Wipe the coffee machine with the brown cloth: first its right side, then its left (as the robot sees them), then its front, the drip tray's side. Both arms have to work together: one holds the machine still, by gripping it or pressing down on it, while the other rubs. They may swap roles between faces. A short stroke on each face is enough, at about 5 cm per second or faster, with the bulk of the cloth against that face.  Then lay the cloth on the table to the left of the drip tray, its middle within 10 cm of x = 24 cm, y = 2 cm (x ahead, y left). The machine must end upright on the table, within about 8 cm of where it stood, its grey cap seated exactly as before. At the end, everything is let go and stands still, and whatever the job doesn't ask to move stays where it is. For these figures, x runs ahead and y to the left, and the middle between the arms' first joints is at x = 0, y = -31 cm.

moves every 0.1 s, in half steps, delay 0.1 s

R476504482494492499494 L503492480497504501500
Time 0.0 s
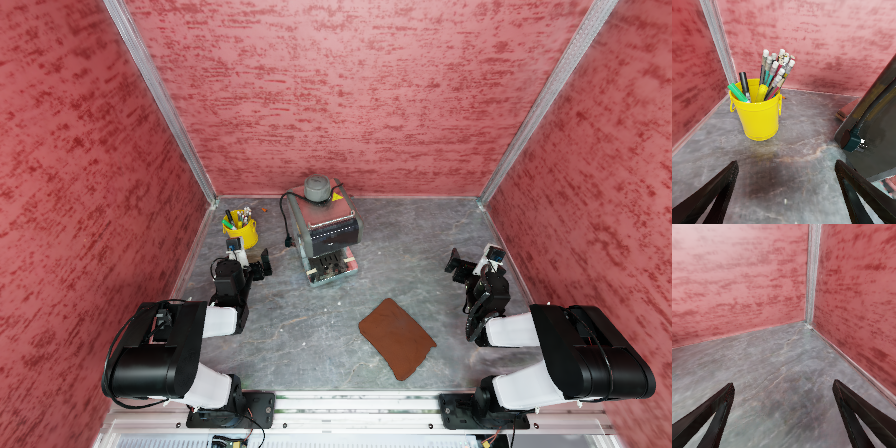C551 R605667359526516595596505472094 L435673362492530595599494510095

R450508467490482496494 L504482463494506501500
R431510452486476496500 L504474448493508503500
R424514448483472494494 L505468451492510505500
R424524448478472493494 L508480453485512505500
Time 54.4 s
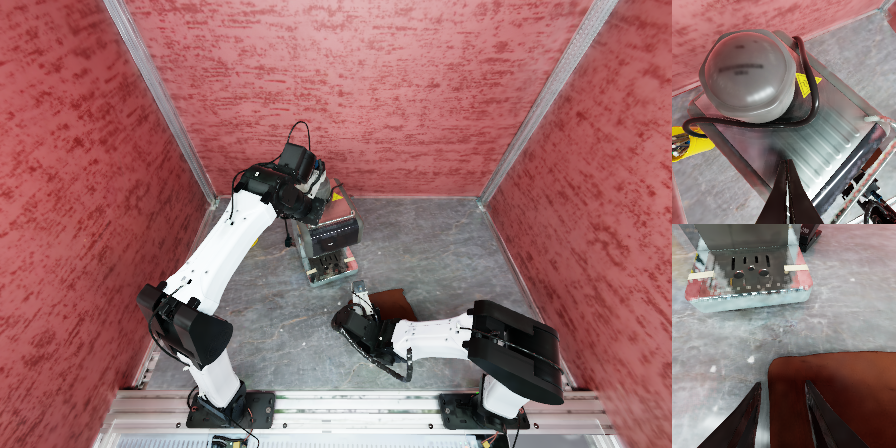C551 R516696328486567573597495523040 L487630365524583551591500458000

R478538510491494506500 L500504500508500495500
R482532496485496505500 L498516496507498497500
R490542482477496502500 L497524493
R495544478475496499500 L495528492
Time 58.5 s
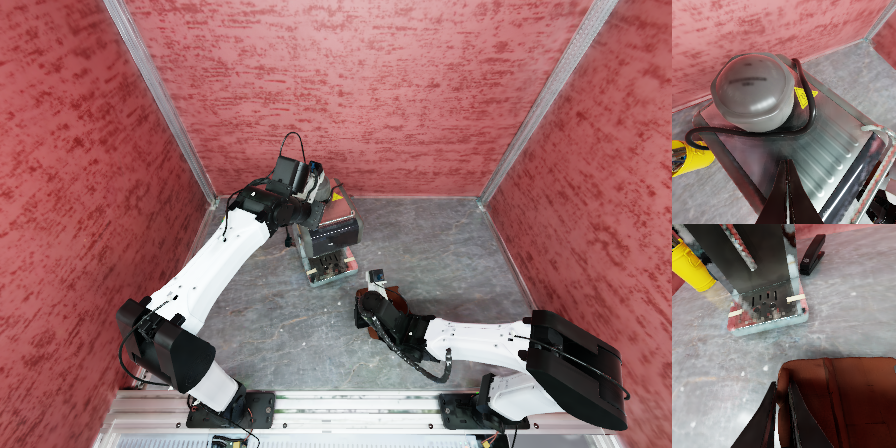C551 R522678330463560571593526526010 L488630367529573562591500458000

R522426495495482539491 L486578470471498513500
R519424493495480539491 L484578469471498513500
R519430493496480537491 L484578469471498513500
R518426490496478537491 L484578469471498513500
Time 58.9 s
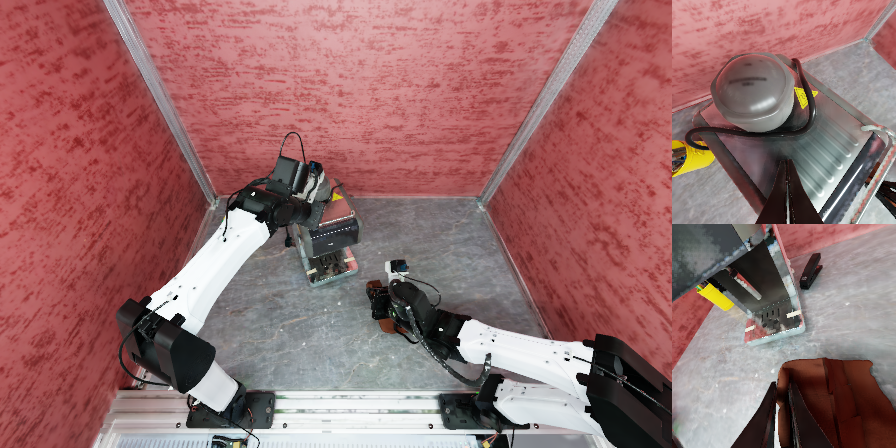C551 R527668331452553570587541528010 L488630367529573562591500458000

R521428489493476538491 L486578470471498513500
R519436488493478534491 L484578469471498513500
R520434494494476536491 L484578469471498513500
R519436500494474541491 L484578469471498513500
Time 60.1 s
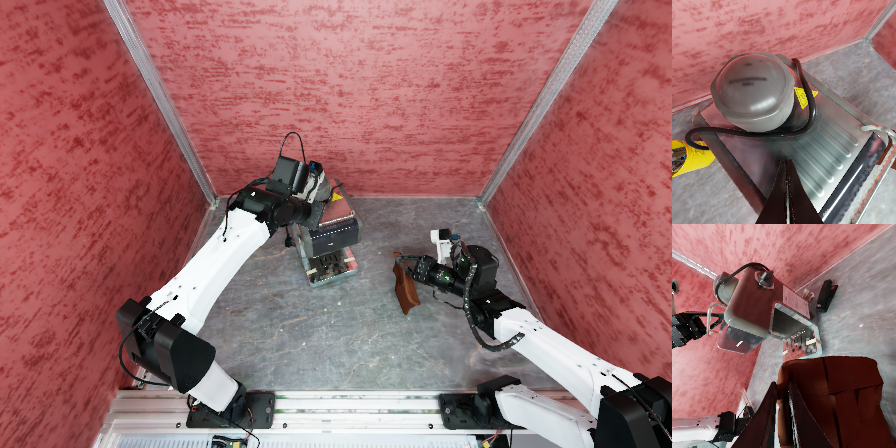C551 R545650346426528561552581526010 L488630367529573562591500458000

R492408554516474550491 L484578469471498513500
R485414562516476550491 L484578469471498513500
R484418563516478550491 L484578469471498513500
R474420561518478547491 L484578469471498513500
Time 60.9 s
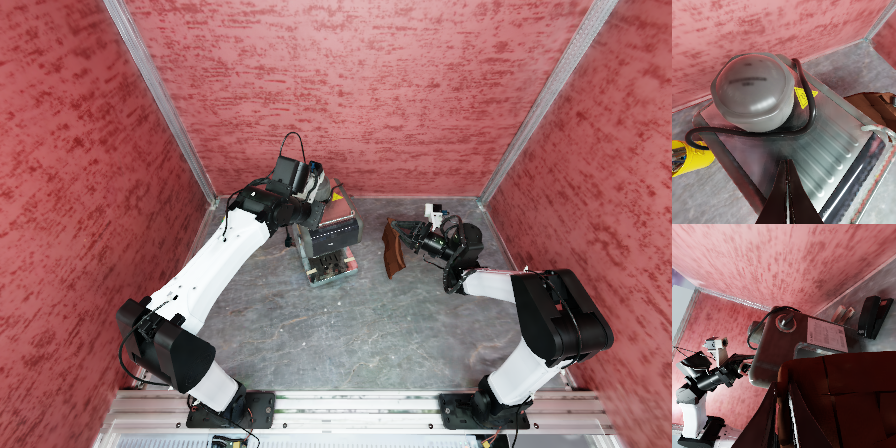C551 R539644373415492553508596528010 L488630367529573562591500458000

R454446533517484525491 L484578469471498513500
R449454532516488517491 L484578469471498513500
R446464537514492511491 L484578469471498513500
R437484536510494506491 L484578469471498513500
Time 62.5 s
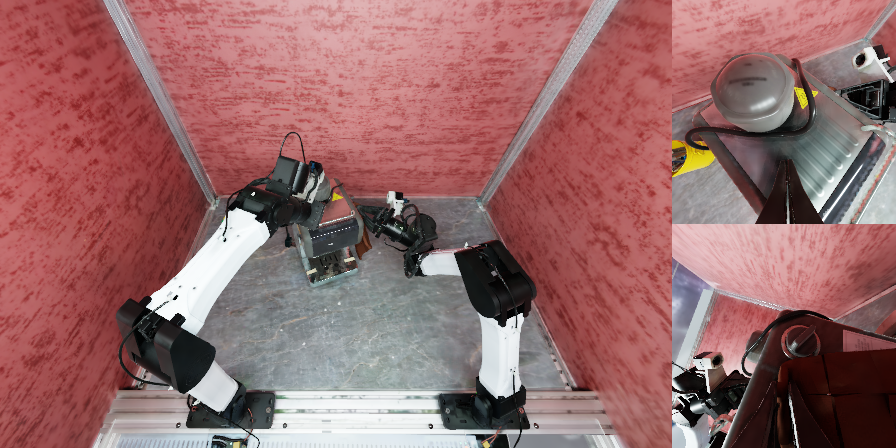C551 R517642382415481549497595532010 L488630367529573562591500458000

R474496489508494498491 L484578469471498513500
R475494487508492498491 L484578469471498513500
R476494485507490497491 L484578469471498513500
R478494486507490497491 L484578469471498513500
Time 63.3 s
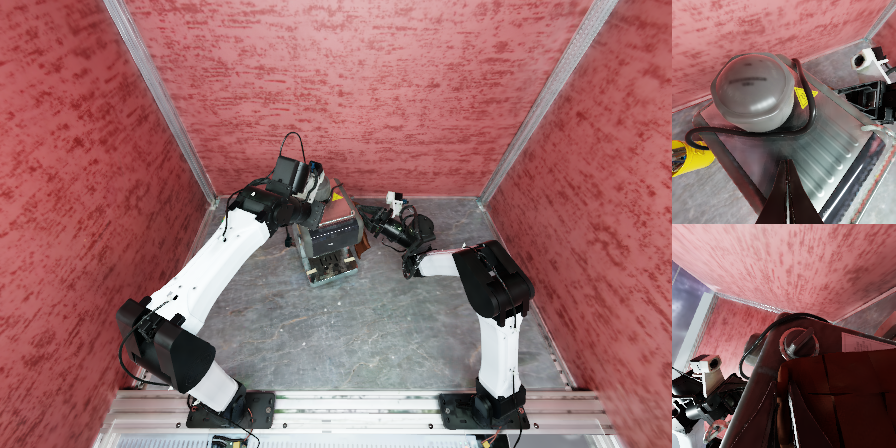C551 R516642382416480550497595532010 L488630367529573562591500458000

R478494486507490497491 L484578469471498513500
R478494486507490497491 L484578469471498513500
R478494486507488497491 L484578469471498513500
R478494486507488497491 L484578469471498513500
R476494485507488497491 L484578469471498513500
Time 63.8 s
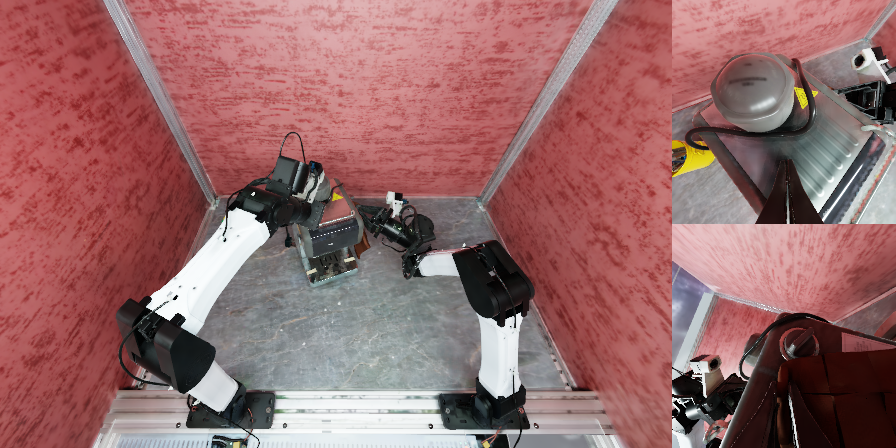C551 R516642382416480551497595532010 L488630367529573562591500458000

R478494486507490497491 L484578469471498513500
R478494486507490497491 L484578469471498513500
R478494486507490497491 L484578469471498513500
R479494485507488497491 L484578469471498513500
R479494485507488497491 L484578469471498513500
R479494485507488497491 L484578469471498513500
R478494486507490497491 L484578469471498513500
R478494486507490497491 L484578469471498513500
R480494487507490497491 L484578469471498513500
R480494487507490497491 L484578469471498513500
R480494487507490497491 L484578469471498513500
R481494486507490497491 L484578469471498513500
R481494486506490499491 L484578469471498513500
R476492471506490499491 L484578469471498513500
R468490457506490499491 L484578469471498513500
R473488441506490499491 L484578469471498513500
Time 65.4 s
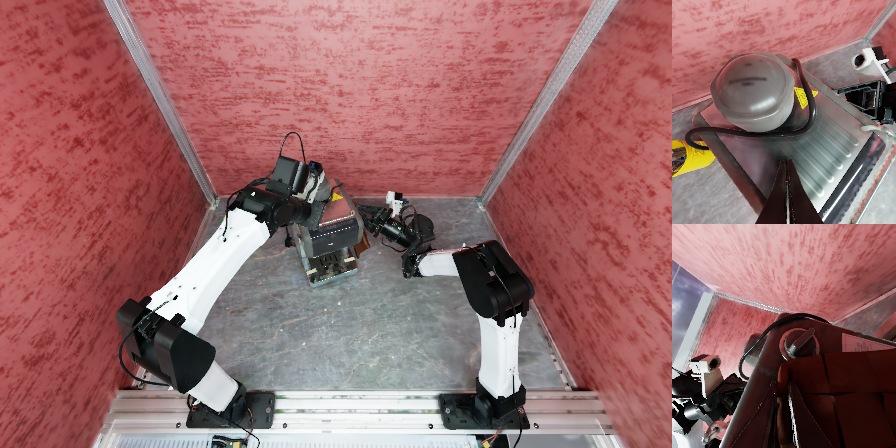C551 R516642382417480551498595532009 L488630367529573562591500458000

R480484426507488497491 L484578469471498513500
R482474416508484498491 L484578469471498513500
R482460411513482498491 L484578469471498513500
R487454412514480500491 L484578469471498513500
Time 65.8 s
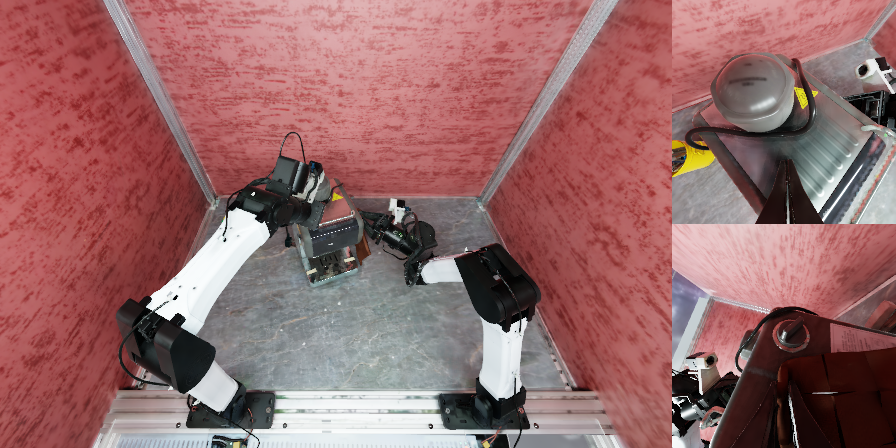C551 R518645377418484555500596528009 L488630367529573562591500458000

R489450411516480501491 L484578469471498513500
R507446417518480502491 L484578469471498513500
R523444422518480502491 L484578469471498513500
R545438436518480502491 L486578470471498513500
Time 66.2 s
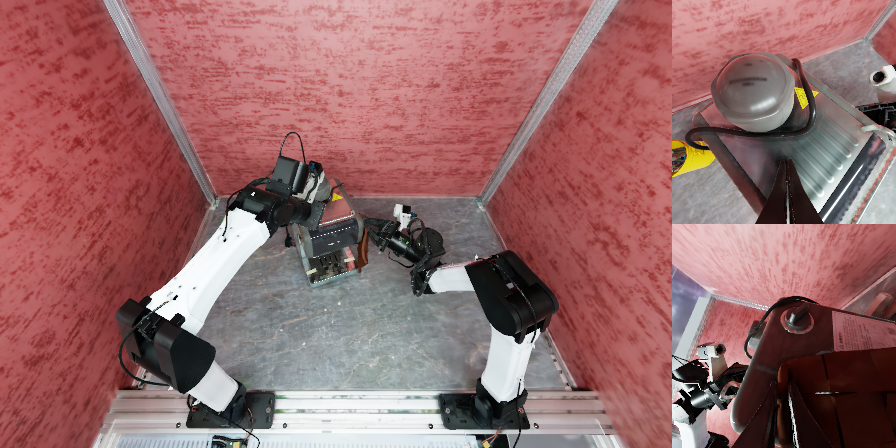C551 R521643370417484554500596528009 L488630367529573562591500458000

R566434451515482502491 L484578469471498513500
R552444466513486501491 L486578470471498513500
R544452475512500503491 L484548469478498510500
R530458474511508502491 L485518467483498508500
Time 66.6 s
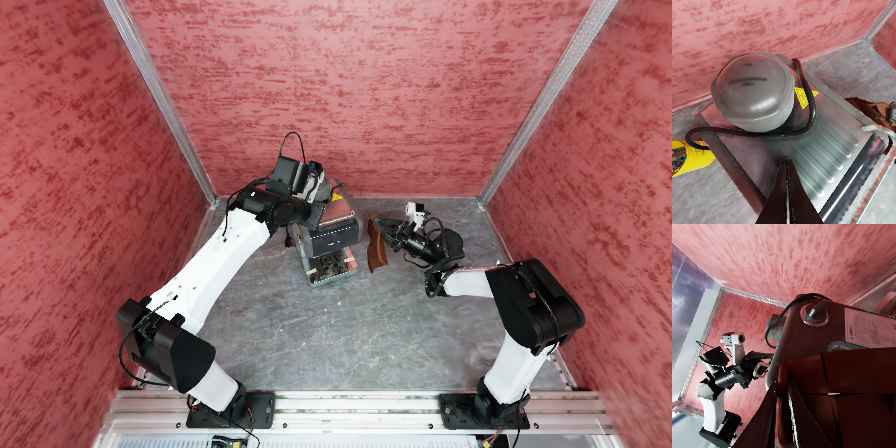C551 R529637366415481550498595533009 L488630367529573562591500458000

R531458472511516502491 L485488467488498504500
R529456480513516501491 L486484470491498504500
R528454485515524502491 L497460467501500498514
R530460486513528501491 L505440465511500493506
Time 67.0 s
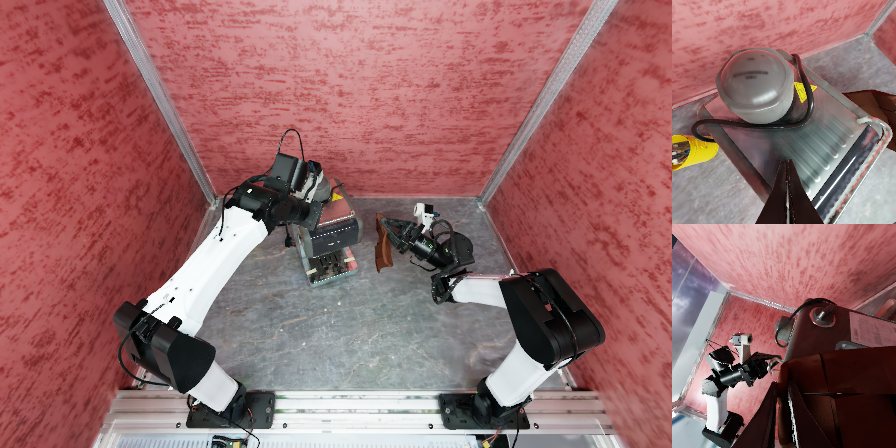C551 R532632362419479554500593536009 L486628364528575560591500458002

R532458482512534500491 L512414458519500488500
R525462487512526500491 L511418464519500488500
R528460489512528500491 L521426452523502486507
R528468489510530499491 L528442440525502487507
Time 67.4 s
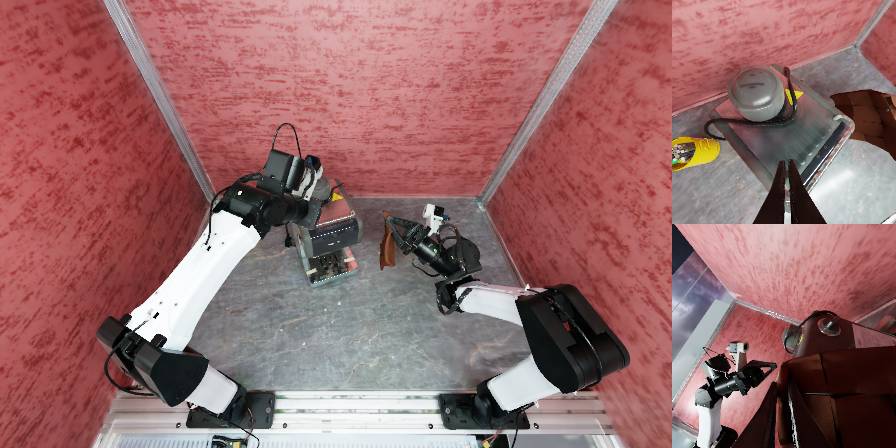C551 R535627360426475563504592540009 L488618359532569565590500456005

R531466484507534500491 L540448428527504484505
R526466488510528499492 L530454448523502486500
R528466489510530499491 L530454455527498484509
R532472490508532498491 L534462453528498482508
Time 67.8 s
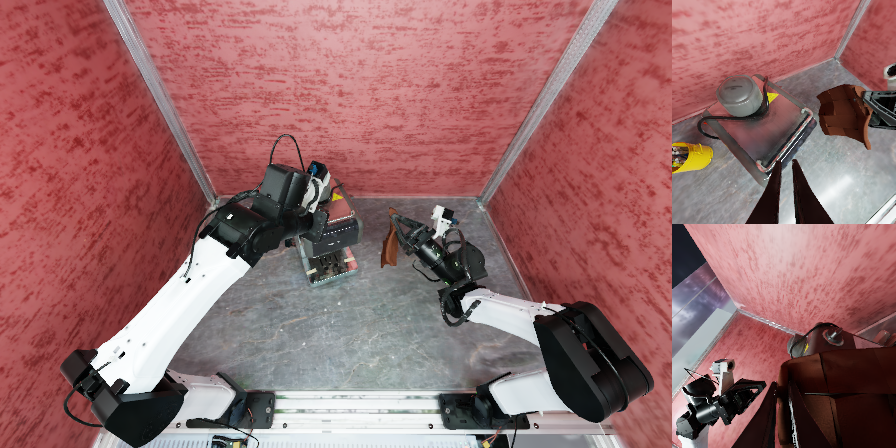C551 R538622358435473571509590543009 L494612349539560570588500452013

R534470483507534500492 L544468438530500481505
R530470486509528501491 L535462451526500481500
R531468488510530499491 L535462458530496479516
R532472487508532498491 L541474460531496477516
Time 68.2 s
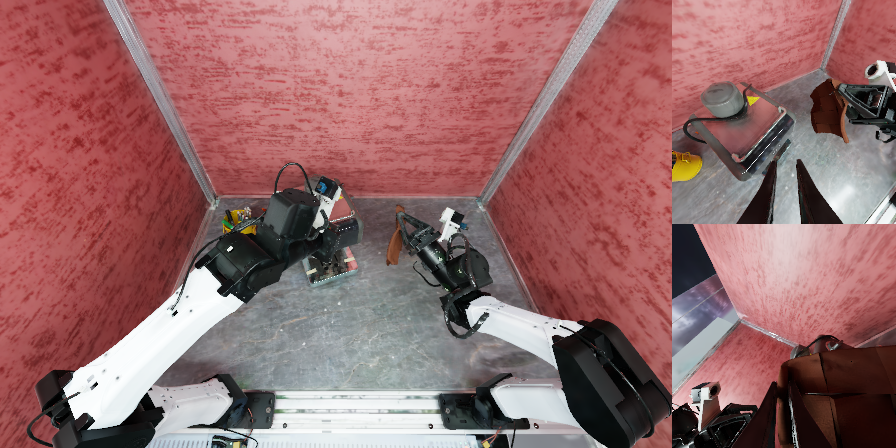C551 R540618356445470578514589544009 L501610339545550574585500448024

R535466482508536498492 L552490447531498477509
R531470484507528500492 L538482462525496478500
R535468486507532500492 L535476470528494475515
R537472486508536498492 L539480468531494472514
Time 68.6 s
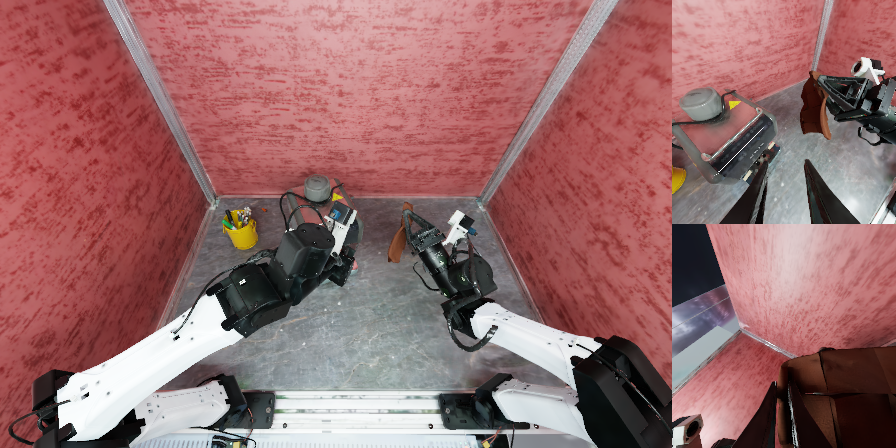C551 R543613353457466584519587545009 L509613331550539577583502445040

R535472482508536498492 L542492463530496474508
R540462478510542499492 L549494455530498474513
R545458476510546499492 L550486458532496471513
R540464480508540498492 L537478467529494473507
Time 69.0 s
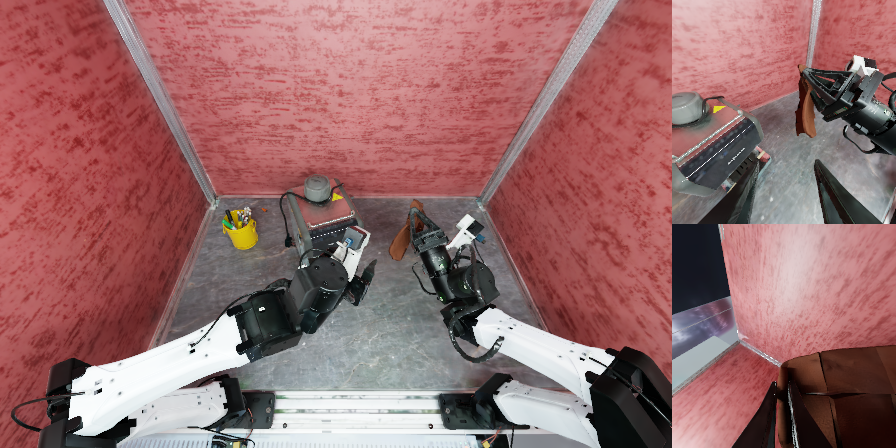C551 R546609350471463588526586545009 L518618322555527579581503442059

R535474489506528499492 L535482470529496473511
R528482496504518498492 L535488477529496473510
R517484496504510498492 L527496484523496479506
R510482495506504499492 L522498490523496479500
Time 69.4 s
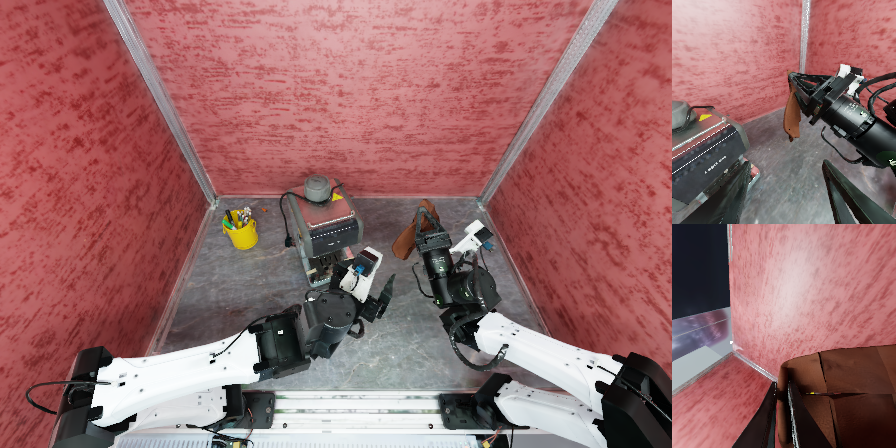C551 R550608349482463591532585541009 L525621317558513580580504441070

R507482493 L514490500526496474500
R504482493 L512496503527496472500
R504482493 L514502504529498473500
R504482493 L510494506527498472500
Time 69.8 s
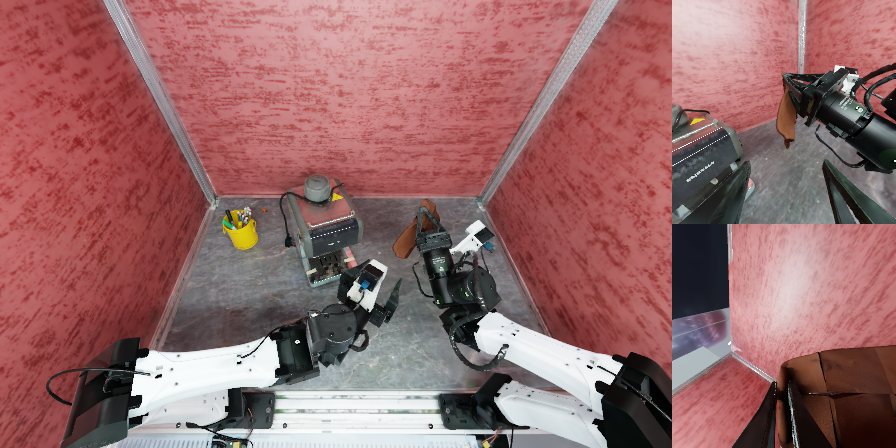C551 R550608349483463591533585541009 L528624318558501582581505442070

R504482493 L505486508527500472500
R504482493 L502480504524500473500
R504482493 L496476502518500478500
R504484493 L497480501514502481505
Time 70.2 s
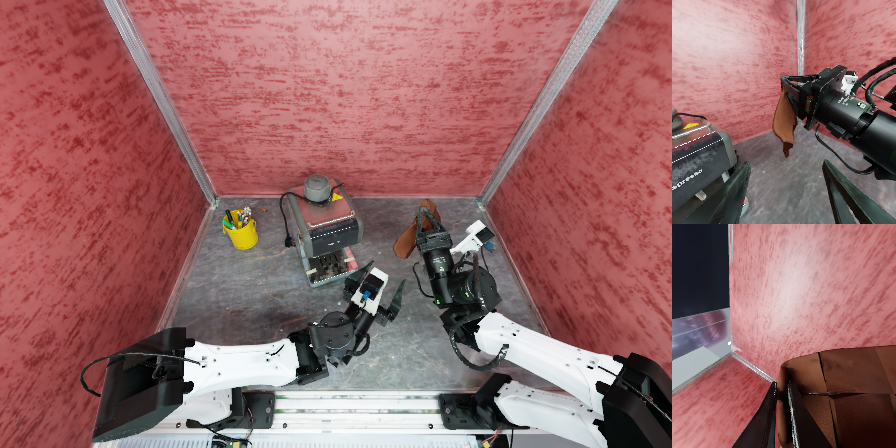C551 R550607349483462591533585542009 L530626320557488582582504443070

R502488497 L496488502515502483505
R499492497 L500502504514502485500
R498496499 L502512504515502488500
R498496499 L498502499511502490500
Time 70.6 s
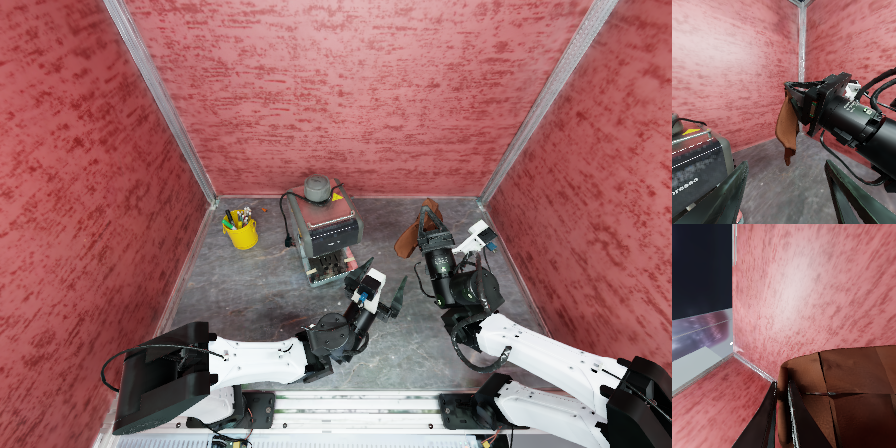C551 R551606348483461590533584543009 L531626321555480581583502444075

R498496499 L496492495508502491500
R498496499 L493488493507504493500
R498496499 L494494494505504496500
R498496499 L496500495
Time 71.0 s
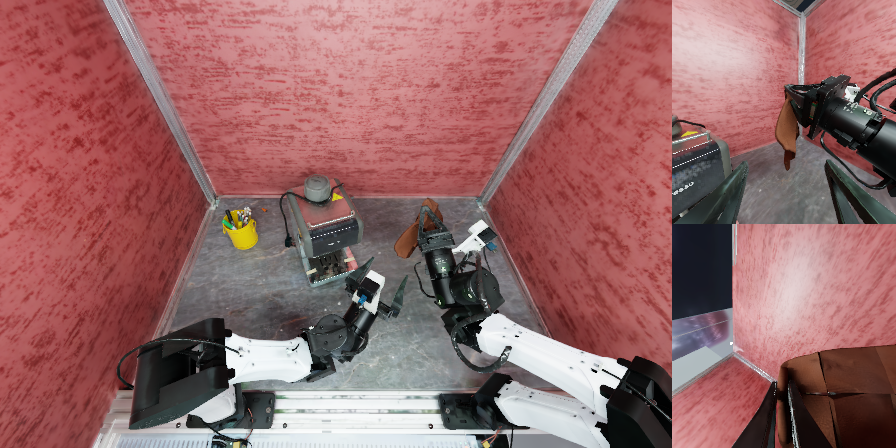C551 R550606348482461590533584543009 L531625322555475580583501444075

R498496499 L498504496
L499506494
L496506495
L496506495
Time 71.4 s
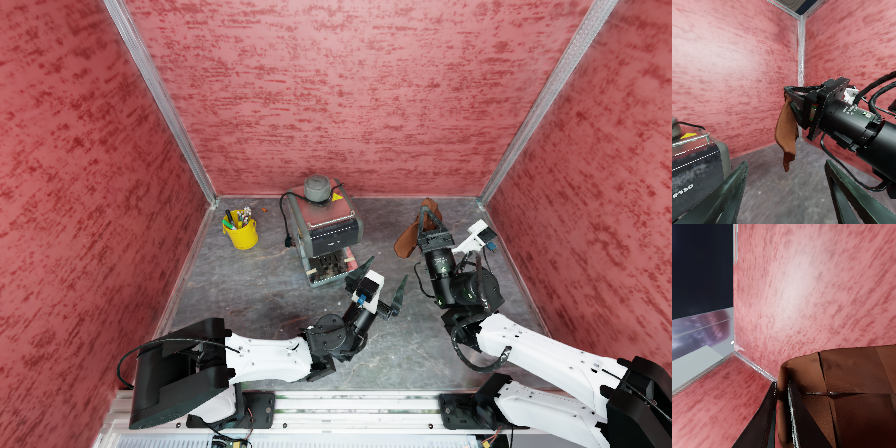C551 R550606348482461590533584543009 L531625322555475580582501443075

L496506495
L498506496
L496506495
L498504496
L498502496
L498502496
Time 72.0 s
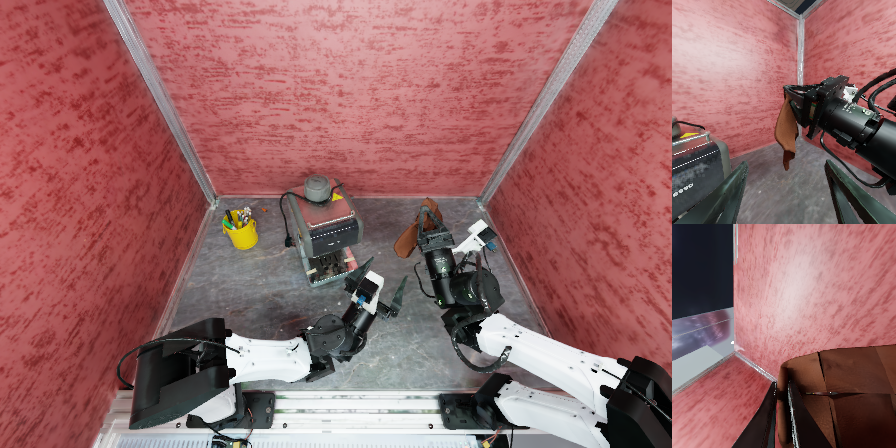C551 R550605348482460590532584544009 L530625321556475579582501443075

L498502496
L498502496
hold
hold
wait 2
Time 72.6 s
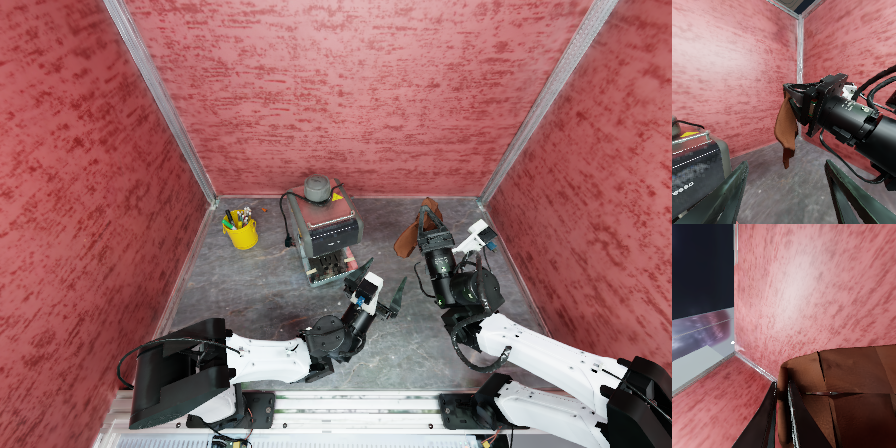C551 R550605348482460590532584544009 L530626321556475579582502443075

L509500515501500498484
L519502533500500500484
L529502548498500499479
L537500554498500499488
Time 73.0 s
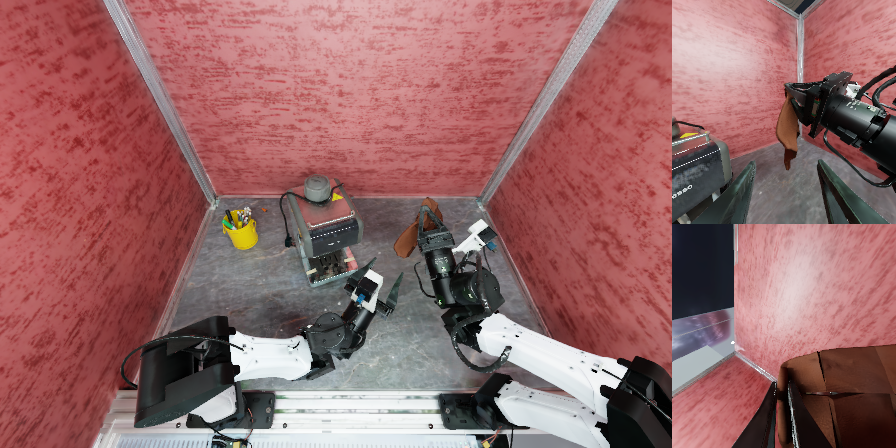C551 R550605348482460590532584544009 L531626325555474579583502444054

L539500548498502499494
L537506542
L533510534
L526508523
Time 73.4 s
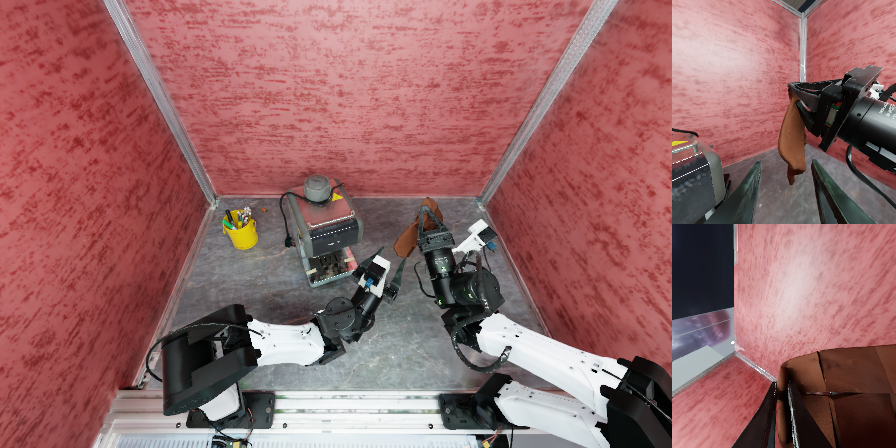C551 R550605348482460590532584544009 L535626332555473579583502444048

L523508519
L521508520
L521508523
L520510524
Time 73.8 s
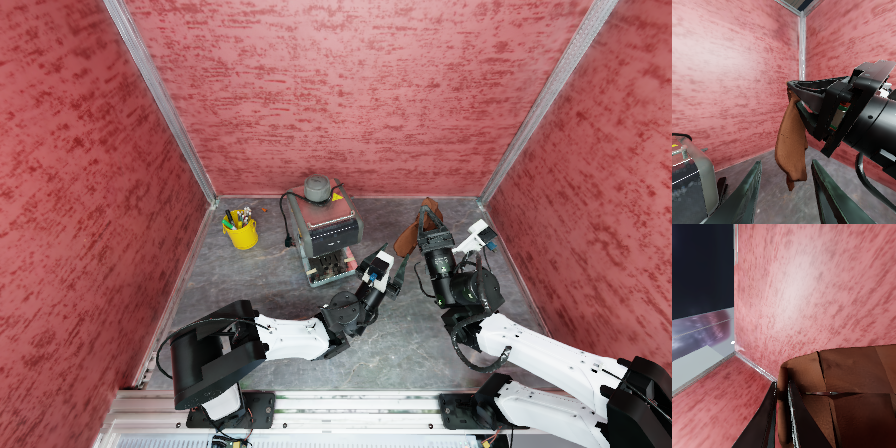C551 R550605348482460590532584544009 L537626334555473579582502443048

L520510524
L520510524
L517508518
L515508514
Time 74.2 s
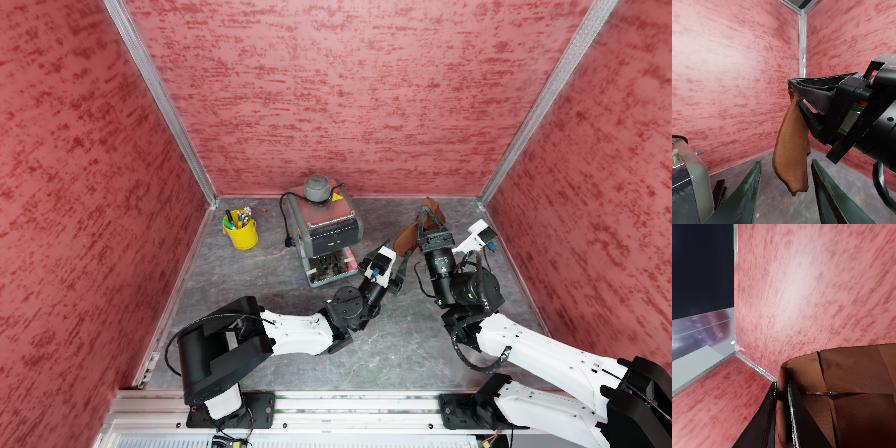C551 R550605348482460590532584544009 L538626337555473579582502443048

L511508509
L511508509496500500460
L511508509496500500460
L511508509496500500470
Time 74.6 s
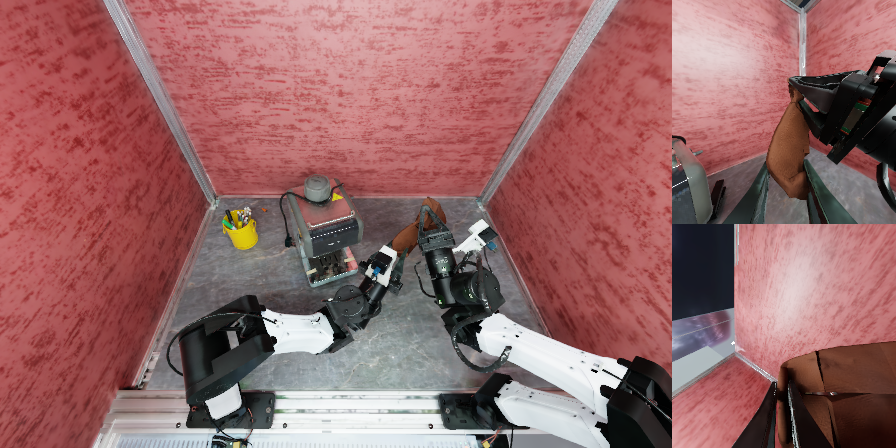C551 R552605349484460590533584543009 L538626337555473579582501443010

R491506499 L513508506497502501490
R491504499 L513508506497502501491
R491504499 L513508506497502501491
R491504499 L513510506
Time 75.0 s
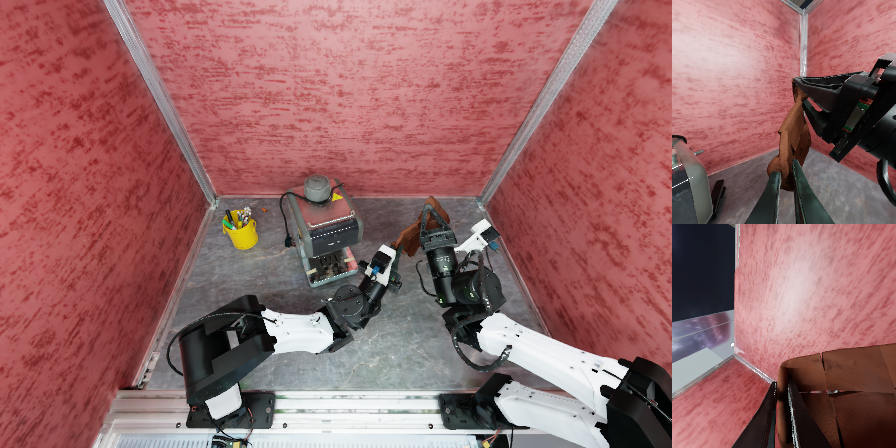C551 R552605349484460590533584543009 L538626337555473579582501443010

R491504499 L513508506
R491504499 L513510506
R491504499 L513510506
R493504500 L513508506
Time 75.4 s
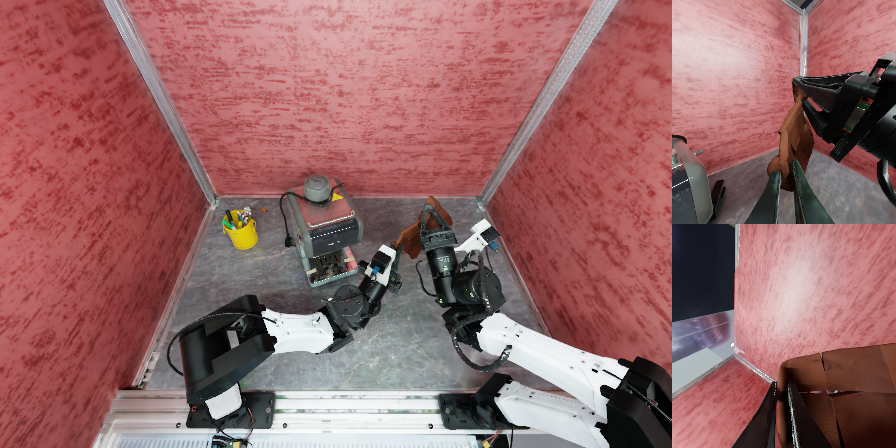C551 R552605349484460590533584543009 L538626337555473579582501443010

R493504500 L513508506
R494504499 L513508506
R493504500 L514508504
R496504500 L514508504
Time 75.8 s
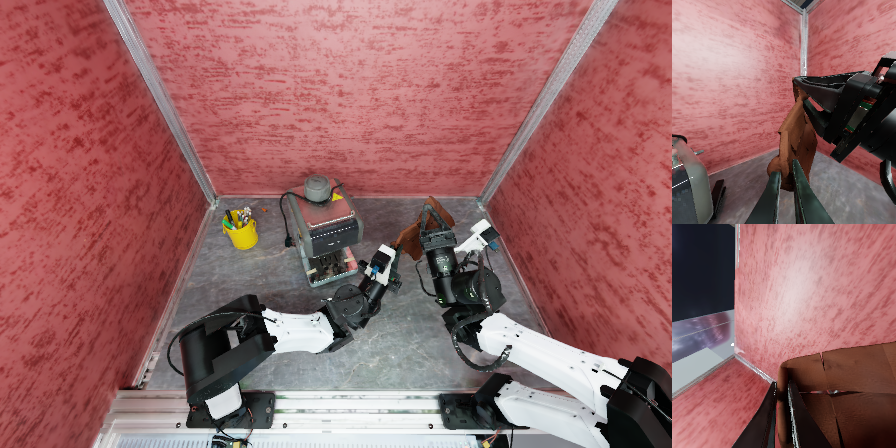C551 R552605349484460590533584544009 L538626337555473579582501443010

R496504500 L512508503
R496504500 L512506503
R496504500 L512506503
R496504500 L513506501
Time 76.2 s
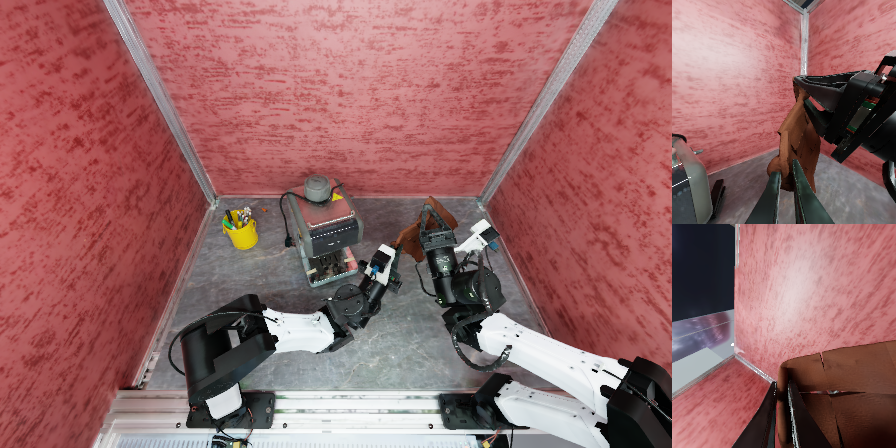C551 R552605349484460590533584543009 L538626338555473579582501443010

R496504500 L513506501
R496504500 L513506501
R496504500 L513506501
R496504500 L513506501
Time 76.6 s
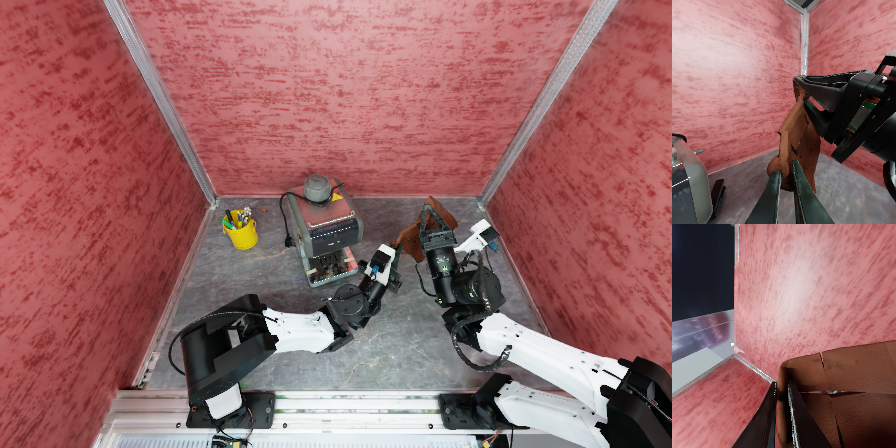C551 R552605349484460590533584543009 L538626338555473579582501443010

R496504500 L512504500
R496504500 L510504499
R496504500 L508502498
R496504500 L506504499
